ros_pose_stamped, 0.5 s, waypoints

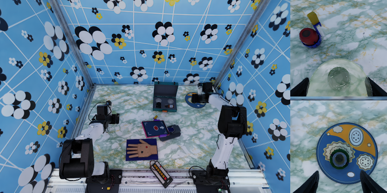R 525 -338 74, 58 -1 -82, 0 -100 1, 69. L 361 310 81, 68 -3 -73, -5 -100 0, 91. Camera -119 67 883, 64 0 -77, 1 -100 0
right_pose: {position: {x: 0.5253, y: -0.3383, z: 0.0741}, orientation: {x: 0.953, y: 0.000, z: 0.302, w: 0.006}}
right_gripper: {position: 0.0690}
left_pose: {position: {x: 0.3605, y: 0.3096, z: 0.0810}, orientation: {x: 0.931, y: -0.021, z: 0.365, w: 0.010}}
left_gripper: {position: 0.0909}

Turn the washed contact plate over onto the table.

right_pose: {position: {x: 0.5220, y: -0.3364, z: 0.0703}, orientation: {x: 0.957, y: 0.001, z: 0.291, w: 0.003}}
right_gripper: {position: 0.0679}
left_pose: {position: {x: 0.3572, y: 0.3112, z: 0.0771}, orientation: {x: 0.935, y: -0.018, z: 0.355, w: 0.006}}
left_gripper: {position: 0.0920}
